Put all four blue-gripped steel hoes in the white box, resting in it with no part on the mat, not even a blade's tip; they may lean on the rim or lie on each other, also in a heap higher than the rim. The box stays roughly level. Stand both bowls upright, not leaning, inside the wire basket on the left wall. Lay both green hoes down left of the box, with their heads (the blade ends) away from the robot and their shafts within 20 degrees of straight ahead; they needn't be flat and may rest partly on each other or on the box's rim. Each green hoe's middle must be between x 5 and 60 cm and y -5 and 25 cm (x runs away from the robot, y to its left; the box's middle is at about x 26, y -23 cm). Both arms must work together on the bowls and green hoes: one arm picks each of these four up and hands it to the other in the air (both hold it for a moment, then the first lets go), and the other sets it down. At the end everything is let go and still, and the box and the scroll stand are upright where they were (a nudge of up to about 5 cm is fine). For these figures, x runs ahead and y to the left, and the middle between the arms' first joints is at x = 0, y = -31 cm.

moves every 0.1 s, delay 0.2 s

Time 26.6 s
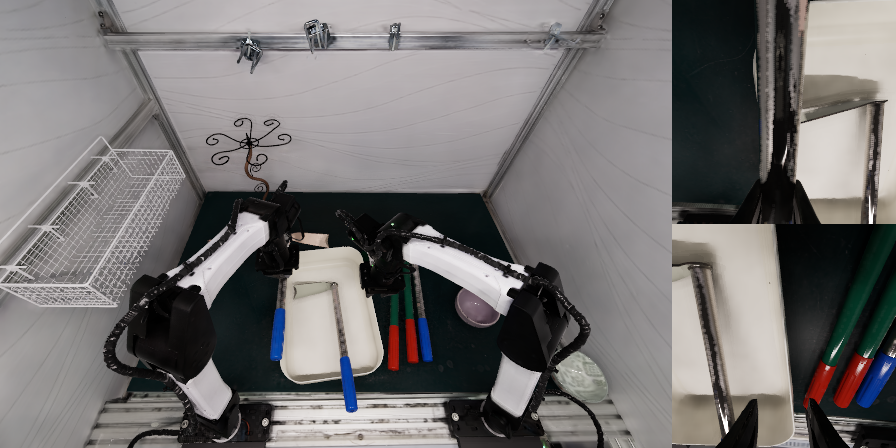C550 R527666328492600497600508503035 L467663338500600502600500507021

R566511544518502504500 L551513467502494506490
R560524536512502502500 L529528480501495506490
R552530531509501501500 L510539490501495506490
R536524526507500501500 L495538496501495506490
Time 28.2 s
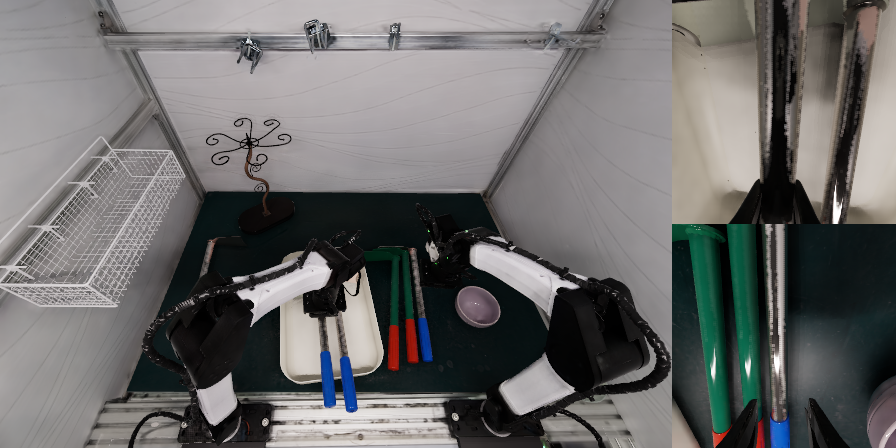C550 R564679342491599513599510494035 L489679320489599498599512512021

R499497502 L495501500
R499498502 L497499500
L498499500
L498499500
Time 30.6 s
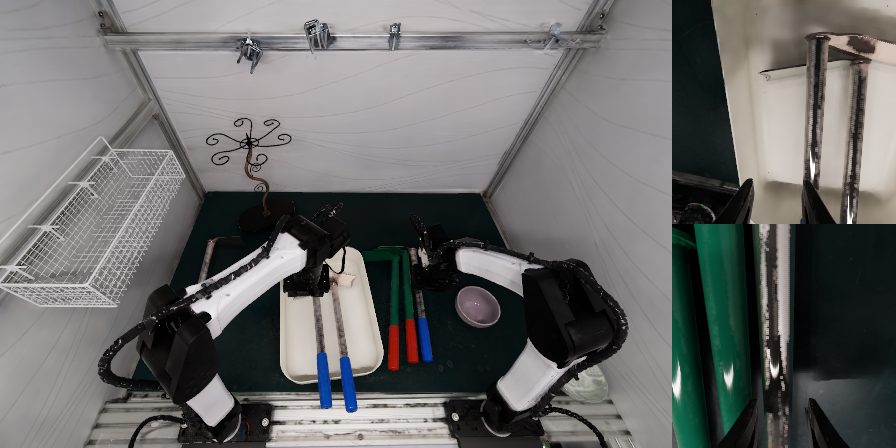C550 R563693347491598515599510494035 L475660327484598509598515509034

R502508494 L433509541512512507500
R502507494 L433506544513512507500
R502507494 L432505546514512507500
R502507493 L432506547515512507500
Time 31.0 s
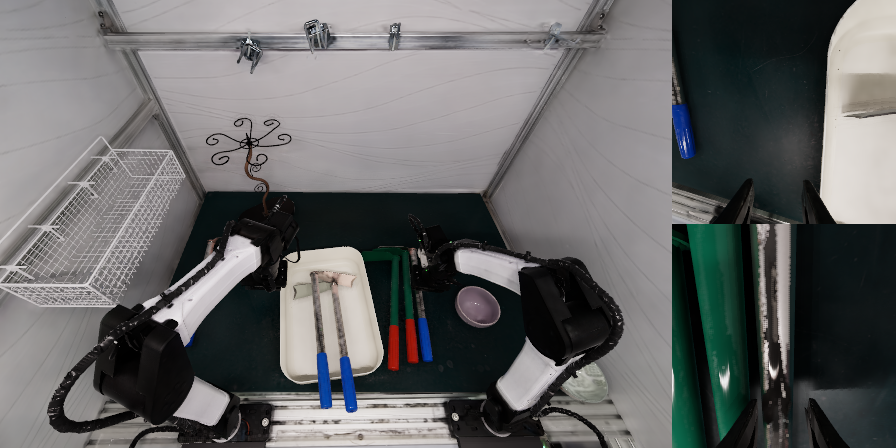C550 R563694347491598515599510495035 L449663334476596516597523508034

R501506494 L432507547515511507500
R501503497 L432514544513509507500
L433520542511508506500
L443530535507506503500
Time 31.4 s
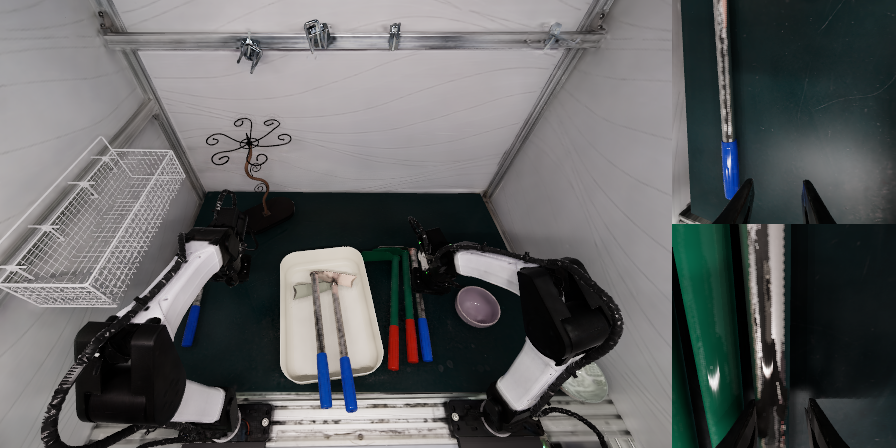C550 R563695345491599514599510494035 L424666342471592525596528508034

L451539531503505501500
L468535525502505499500
L478528522502504498500
L491517519503504498500
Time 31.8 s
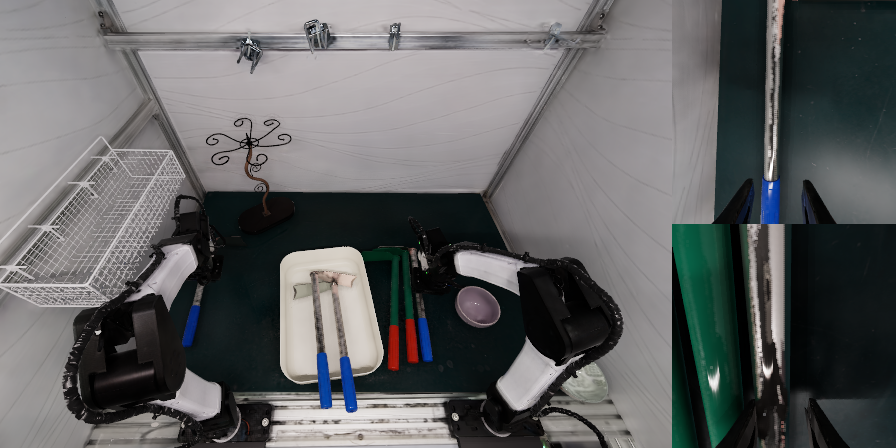C550 R563695346491599514599510494035 L403674347466590527594532510034

L498511517504504498500
L501507516504504498500
L502506515504503498500
L502507513503503498500
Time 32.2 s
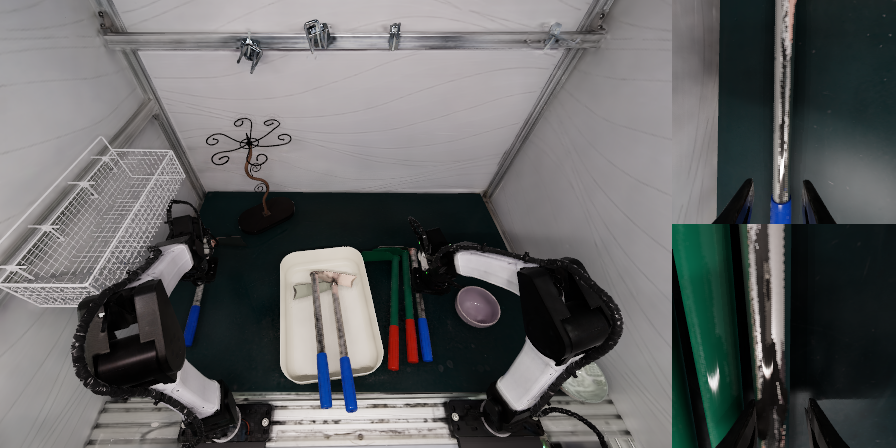C550 R563695345491599514599510494035 L399678349467591526594532508034

L502507513503502498500
L501506511503502498500
L501503508
L500500505
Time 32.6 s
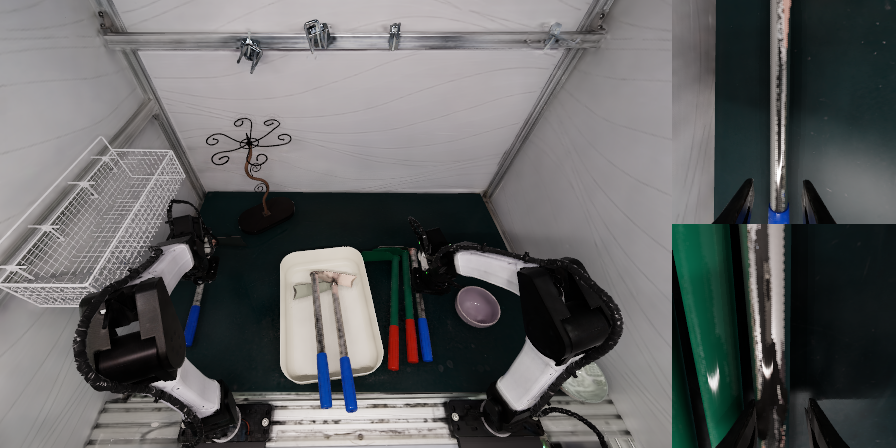C550 R563695345491599514599510494035 L399679351468591528595531507034

L500499502
hold
hold
hold
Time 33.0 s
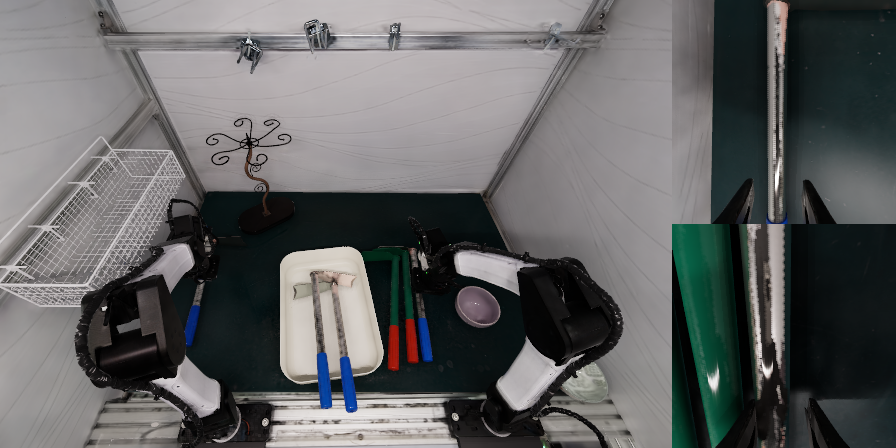C550 R563695345491599514599510494035 L399679352469590530595530507034

R500500499499500500474 L492509507501500501500
R500500499499500500474 L486518516503500502500
R501500499499500499486 L483528517
R501501499499500499489 L485531515501500501500
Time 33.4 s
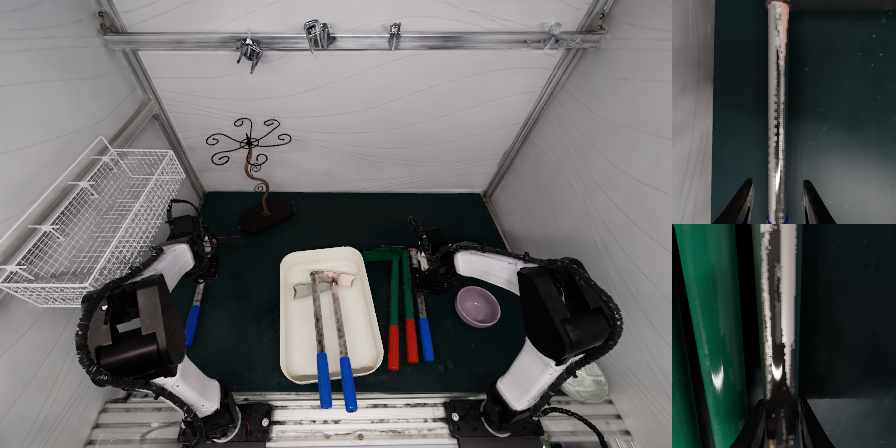C550 R563695345490598514599511495022 L398681353469590531595531507034

R501500499499500499489 L489525511
R502501500499500499489 L493520508500501500500
R505487489494500497490 L495514506
R508473478488499496490 L496511505
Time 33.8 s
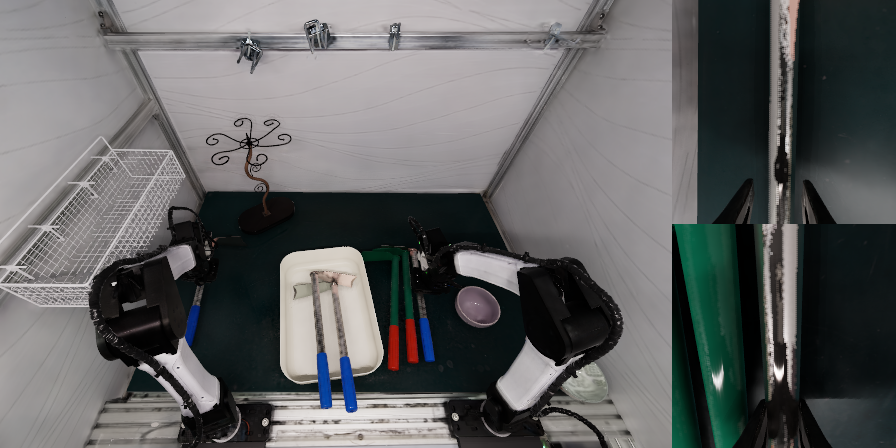C550 R563695345490598514599511495021 L394690356468590530595531508034

R508448483490501496490 L497508504
R507428491493504497490 L498507502
R495414501501505497490 L500505501
R483406508508506497490 L500504500
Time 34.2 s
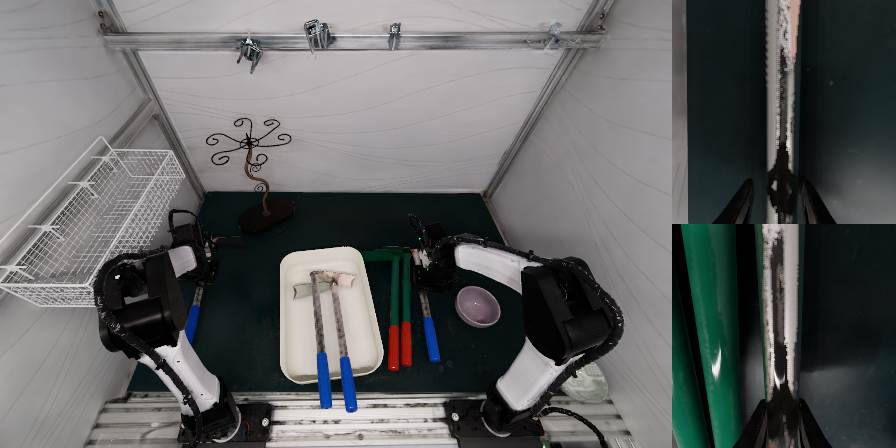C550 R564689343494600506600506494021 L392694358468590530595531507034

R460426496509503495490 L501504499
R440449480506499494490 L501504498
R432471464502497491490 L502505497
R433482460499498490490 L501504497
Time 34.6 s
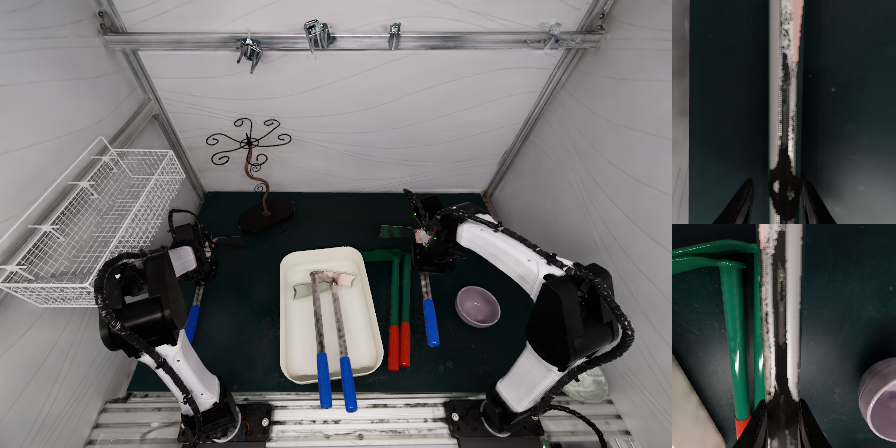C550 R557668346500600509600501492021 L392694358468589531595531507034

R434487468501499490490 L501504497
R433488474503499491490 L501503498
R430495482505498494490 L501502499
R429503486506497496490
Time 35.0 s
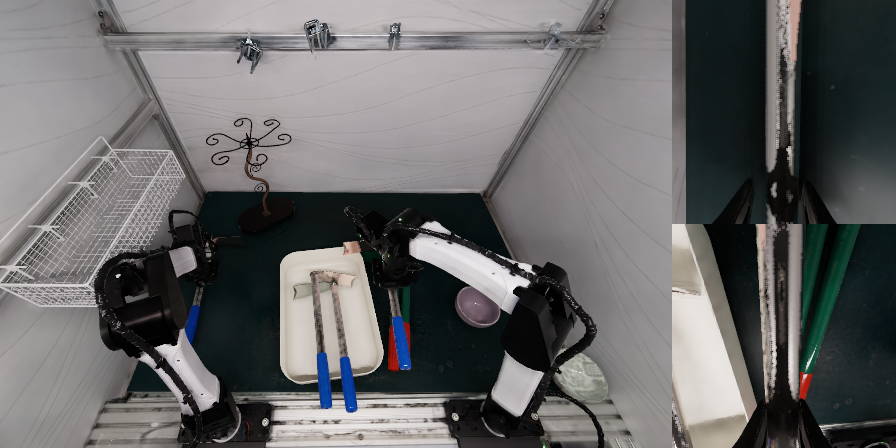C550 R535665333509599506600491502021 L392695358468590531595531507034

R455517492504499496490
R480525497501501494490
R500521501500503495490
R504516505501503496490
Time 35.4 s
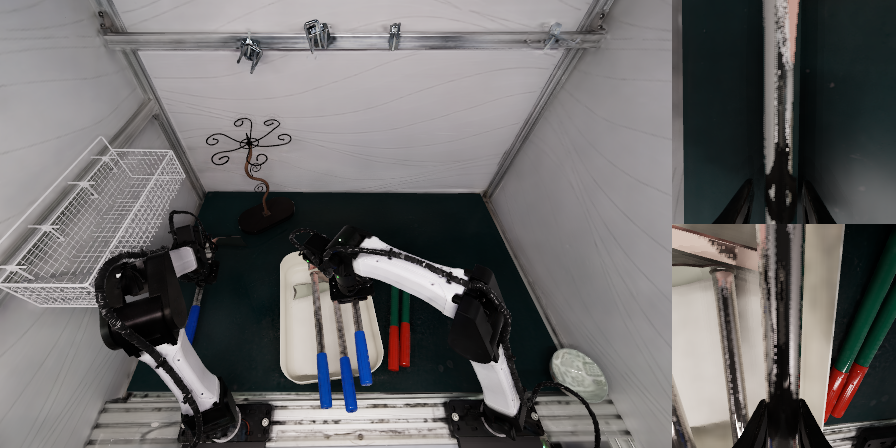C550 R511671326516598507598483510021 L392695358468590530595531507034

R503511505502502498490
R501508506503501499490
R501506506503501499490
R501507506
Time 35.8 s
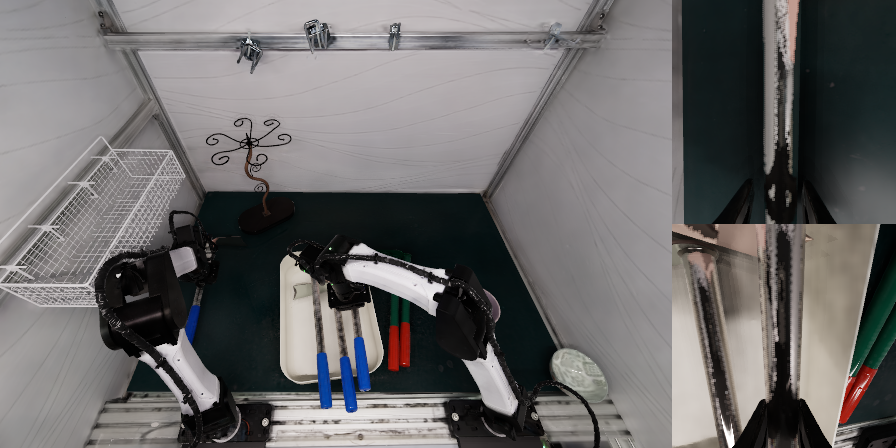C550 R511677325522598504597478509021 L392695358468590530595531507034

R501507505
R500507505
R501506505
R500506505
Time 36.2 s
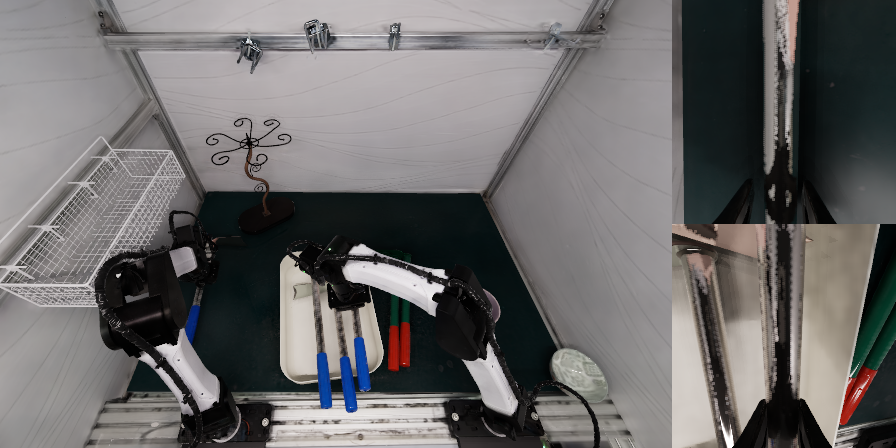C550 R511677325522597505597477509021 L392695358468590530595531507034

R500506505
R500506505
R501506505
R500504505
R500504504
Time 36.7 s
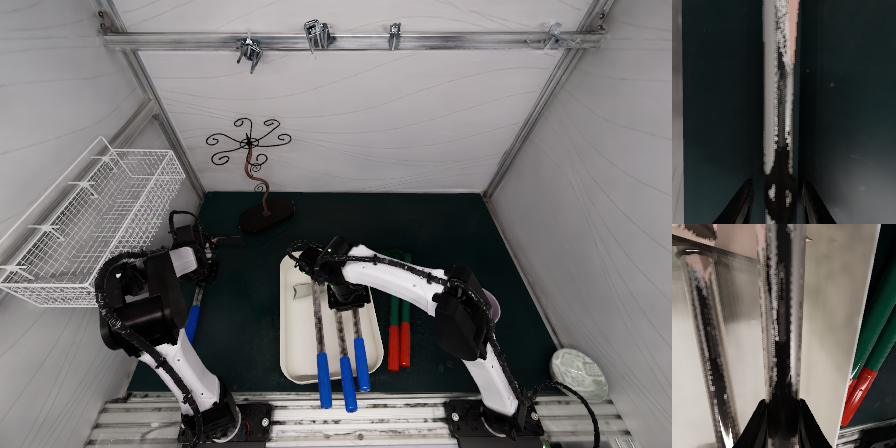C550 R511678325522597505597477509021 L392695358468590530595531507034

R500503504
R500502504
R501502503
R501501503
R501501503
R501501503500501500516 L500500500499499500474
R501501503500501500516 L500500500499500500474
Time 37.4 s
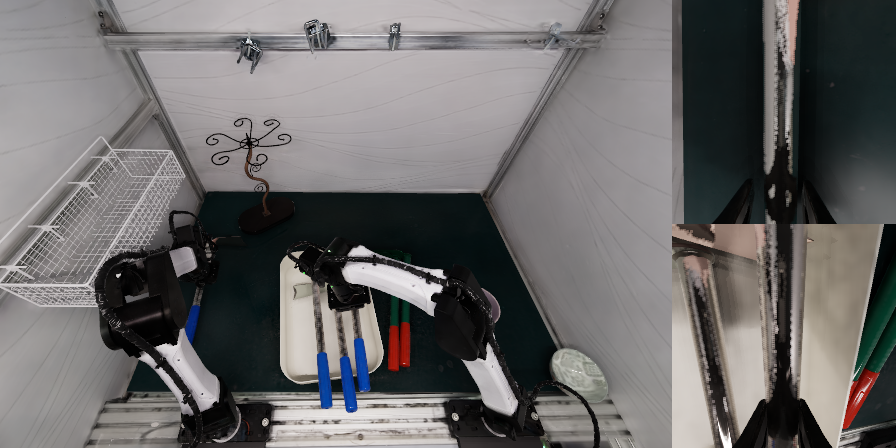C550 R512679325523597506597477509021 L392695358468590530595531507034

R499486500501500503512 L500500500499500500486
R495466491502499506500 L499500499499499500488
R495442494504498513500 L499500500500499500488
R495421499506498521500 L499500500500500500488
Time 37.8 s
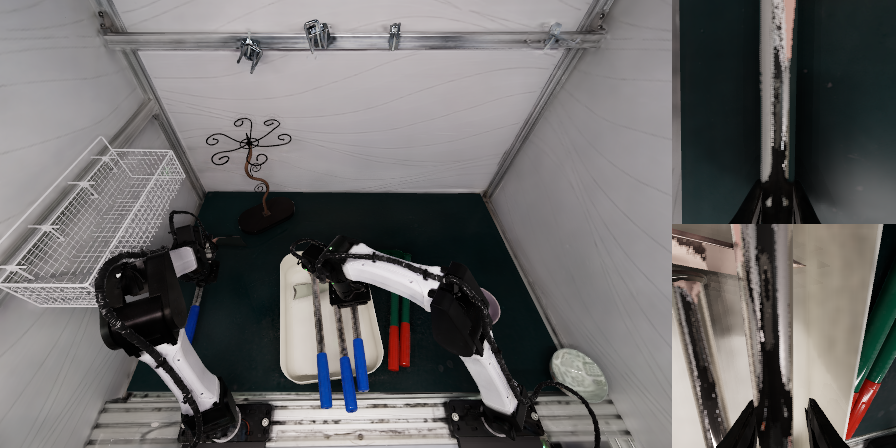C550 R512681328523597506597477506035 L392695358469590531595530507021

R518426513502503521500 L505488488494497499490
R542444525497507519500 L511477476489495498490
R560471536494509514500 L520453472489493500490
R564492537492508511500 L528431471492492503490
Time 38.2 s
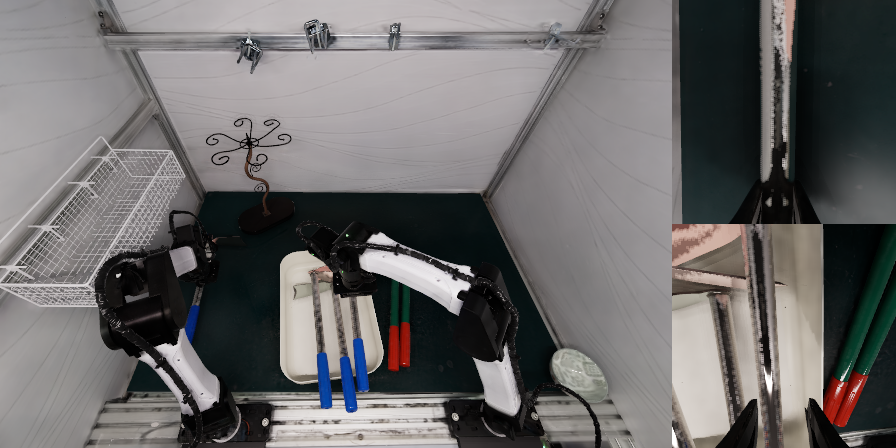C550 R515667333510599511599490501035 L393695357469591529595530507021

R554505533494504510500 L538417476498491506490
R547508533498501510500 L541409485505490508490
R539515525499498508500 L550425484507488509490
R533518519499497507500 L558444477505488509490
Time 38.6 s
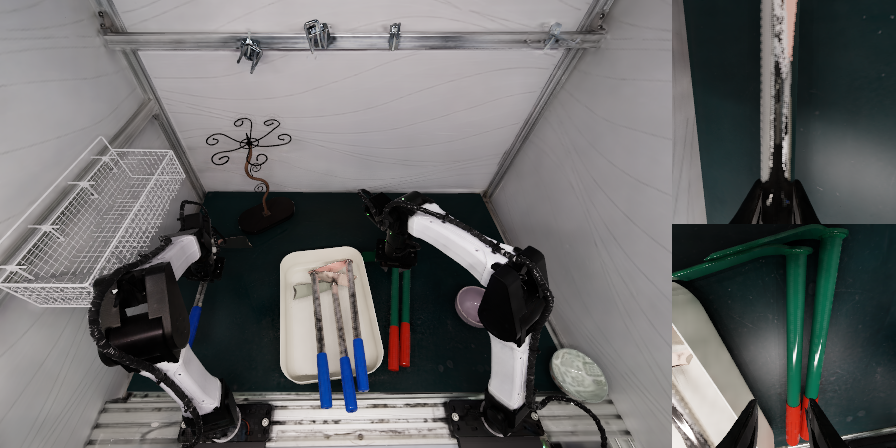C550 R541668349506600502598494483035 L403680350468593517595531506021

R520516510499496506500 L565466469502488509490
R510512506498496506500 L567477465500488509490
R498504502499495505500 L565478467501487510490
R490498499499495505500 L563476470503487510490
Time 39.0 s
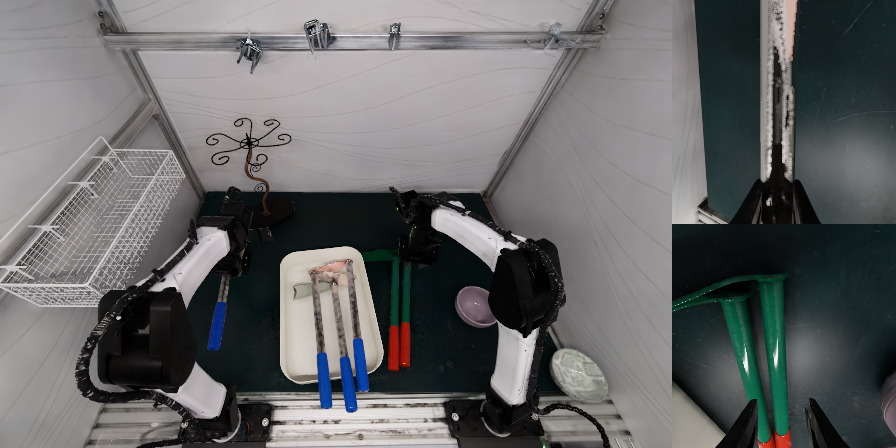C550 R556676355505600500597495478035 L427667345462591516593537507021

R488494496500495505500 L565480476504488510490
R488493495499496505500 L567484479505489509490
R488493494499496505500 L567495486506493507490
R488493494499496505500 L567503494508496504490
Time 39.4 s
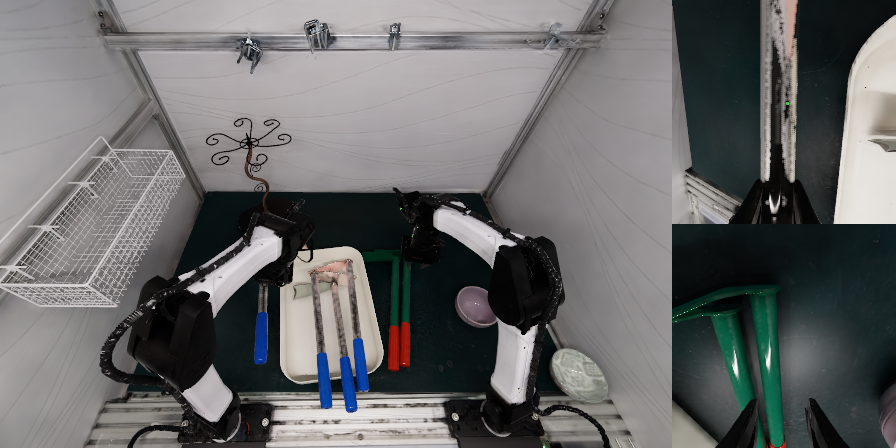C550 R558678357505600500598495479035 L450664338457589513590542508021

R490493495500496504500 L539516495506496504490
R492493496500497503500 L515525494504496505490
R494493497 L495524494502495505490
R497493498 L488521496502495505490
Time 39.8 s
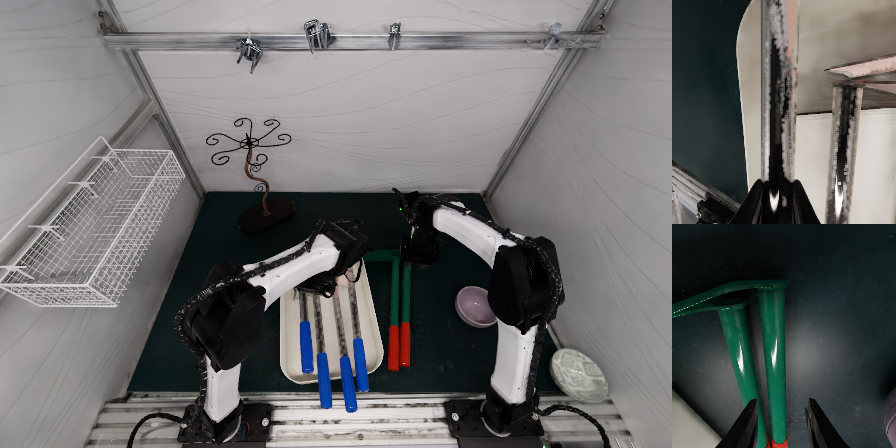C550 R556678356502600499598498481035 L476670335454587516589545507021

R499493499 L491515499503497504490
R501494500 L492509500503498503490
R501494500 L492504500503498503490
R500495501 L492501500503498503490
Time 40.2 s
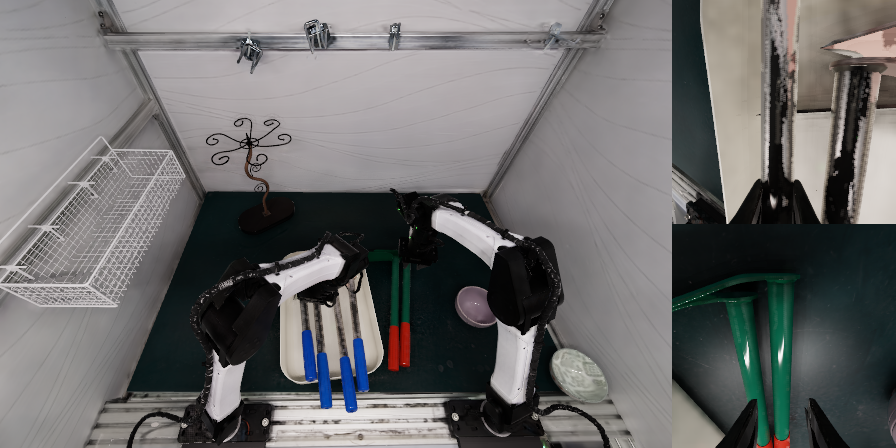C550 R555678356500600498598499483035 L475679332451586513587548509021

R500497501 L492499500503499503490
L492498500503499503490
L493498500502499503490
L493497501502499503490
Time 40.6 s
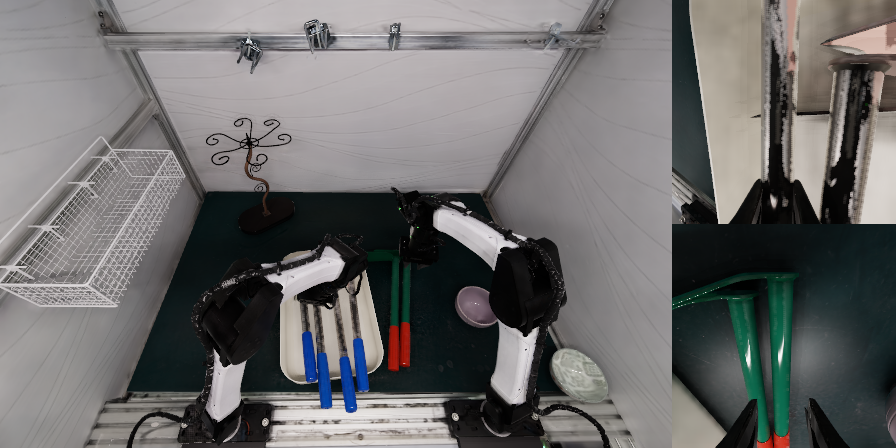C550 R555677355500600498598500483035 L475680332451586513587548509021

L493497501502499503490
L493497501503499503490
L493497500502499503490
L493497500502499503490
L494497500
L495497500
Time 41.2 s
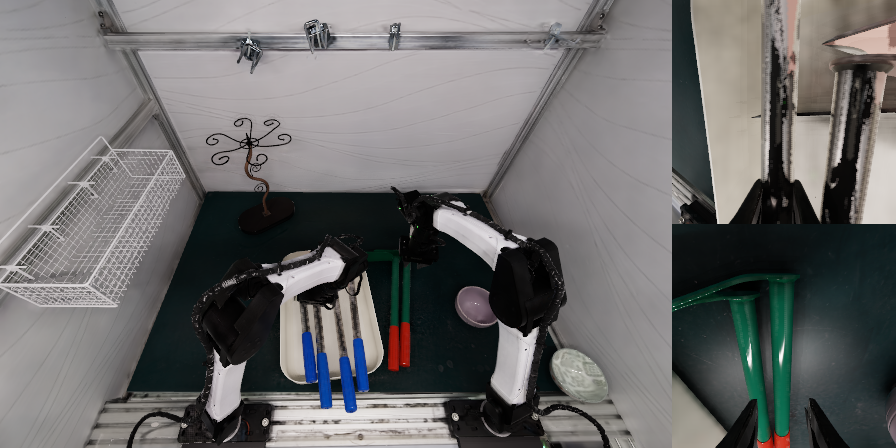C550 R555676356500600499599500483035 L475681332450586513587549510020

L496497500
L497497500
L498497499
L499497499
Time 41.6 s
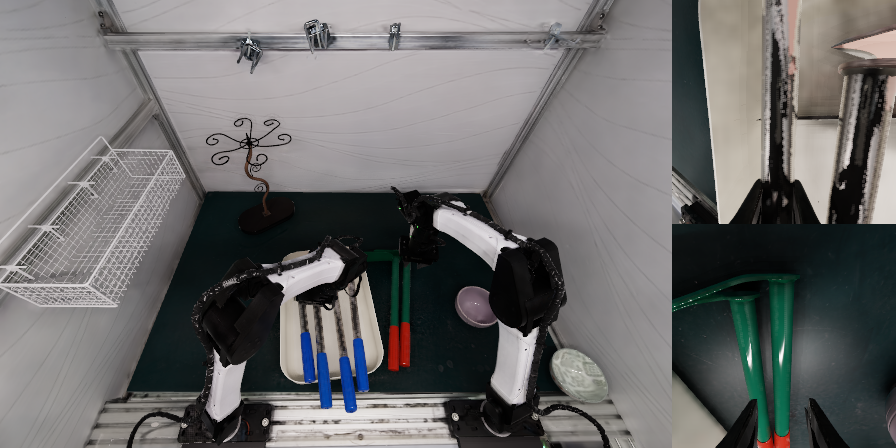C550 R555676356500600499599500483035 L474681332449585514586550511020

L500497499
L501497499
L501497500
L502498501
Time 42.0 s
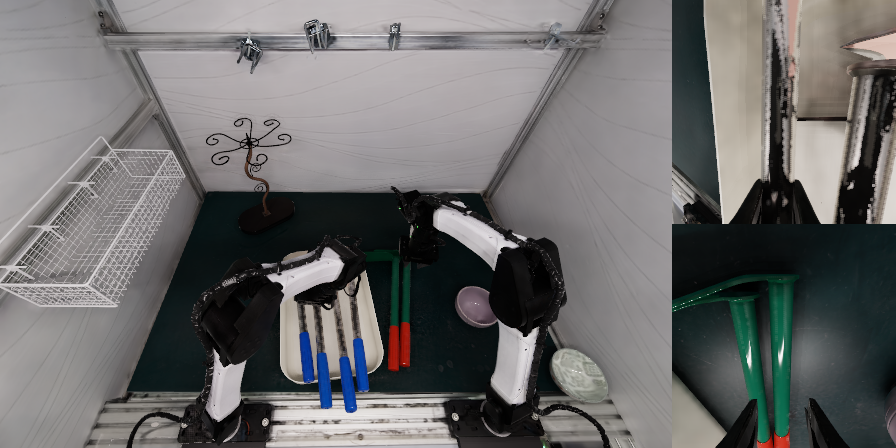C550 R555676356500600499599500483035 L473680332448584513585551512020

L502498501
L502498501
R499513505502500501500 L502498501501501499515
R499525509505500502500 L502498501501501499515
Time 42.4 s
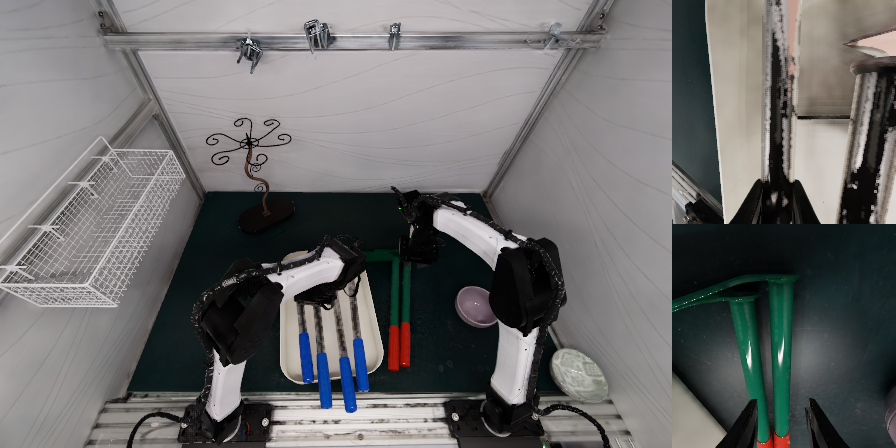C550 R555676356500600499599500483035 L473680332447584513585551511020

R500536505503500501500 L502483496502500500512
R502542499500500500500 L503471489501498501500
R502536500 L510459490504498498500
R502534500499500500500 L517452491506499497500
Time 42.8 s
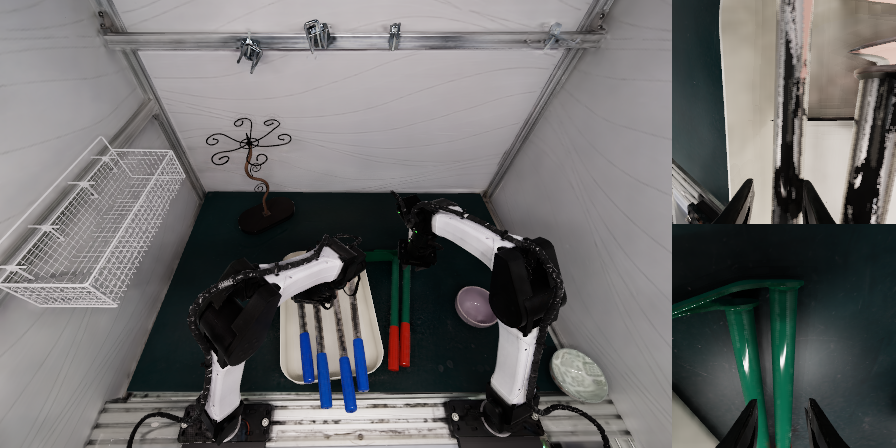C550 R555682356500600501599501483035 L473678332447583515585552512034

R503531498 L518461494506500496500
R503528497497501499500 L515473495504500496500
R504524495496501499500 L507490495
R504522495496501499500 L503499496
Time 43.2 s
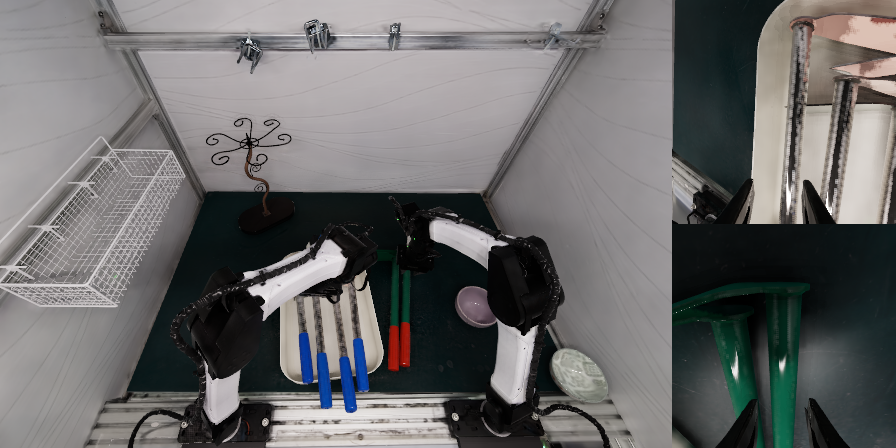C550 R555688356499600502598501483035 L478663332451584523587546517034

R504520494496500499500 L503503497
R505518493496500499500 L504503498
R505517493496500499500 L504503498
R505516493496501499500 L504503499
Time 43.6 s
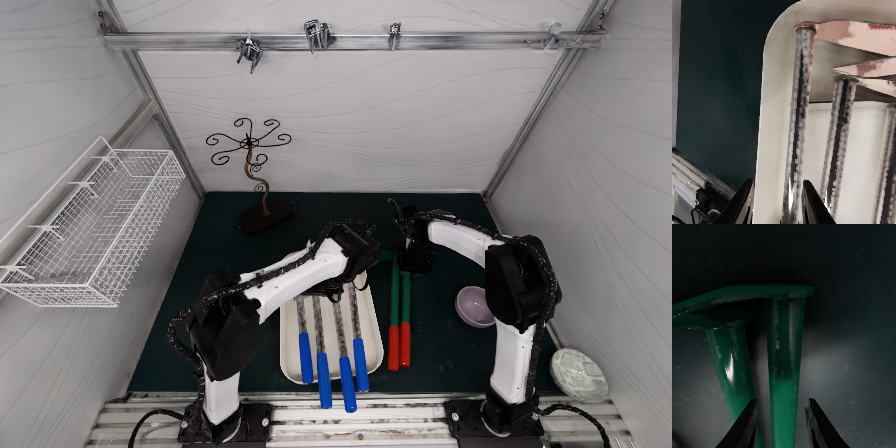C550 R554690357499600502598501483035 L478661331451584523587546517034

R505515493496501498500 L504503499
R504515493496501499500 L504503499
R504513494496500499500 L504503499
R503509496 L504503499
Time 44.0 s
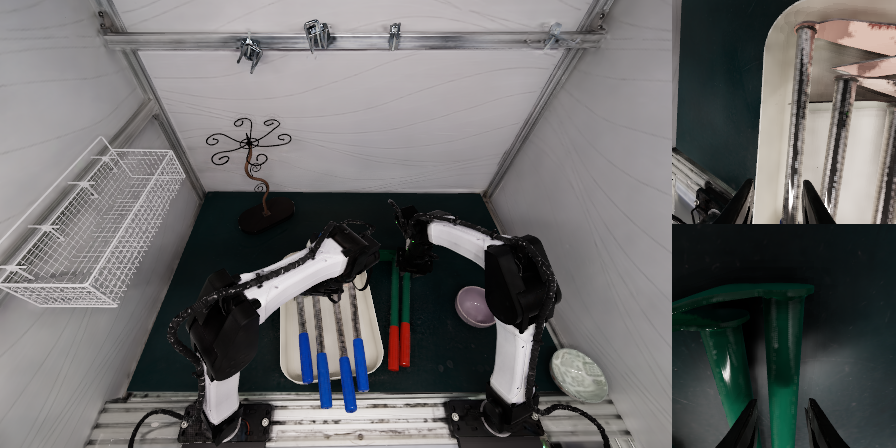C550 R555691356499600502599501483035 L478661331451584523587546517034

R501503499 L503503499
L502503499
L502503500
L501503500
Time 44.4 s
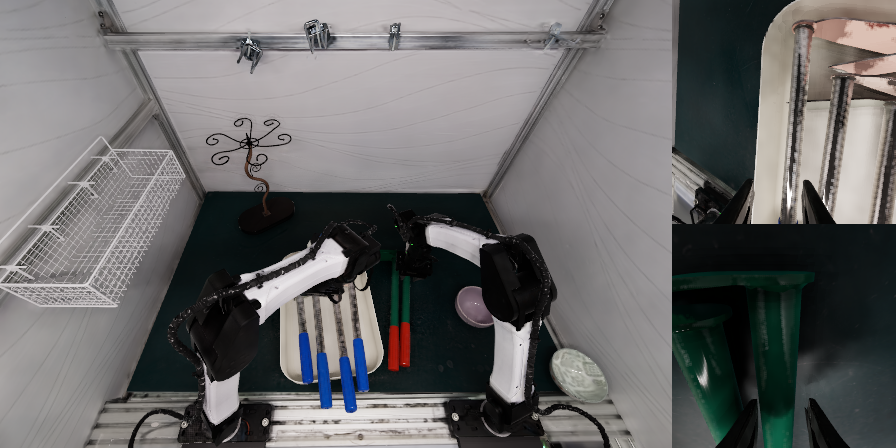C550 R555694355500600499599499483035 L479661331451584523587546517034

L501503501
L501502501
hold
hold
